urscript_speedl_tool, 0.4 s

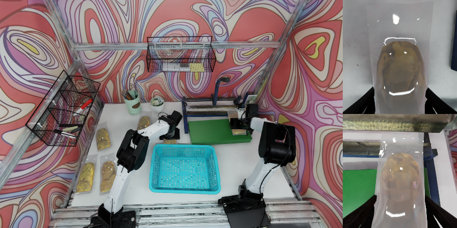R 406 812 622, -1 80 60, 100 0 2, 77. L -18 860 561, 0 94 33, 100 0 1, 73. Camera 880, -1 75 66, 100 1 0

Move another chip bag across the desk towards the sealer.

speedl(in_tool([0.000, 0.000, 0.000, 0.00, 0.00, 0.00]), a=5) # right
rq_move(154) # right
speedl(in_tool([0.001, 0.000, -0.001, 0.00, 0.01, 0.00]), a=5) # left
rq_move(167) # left
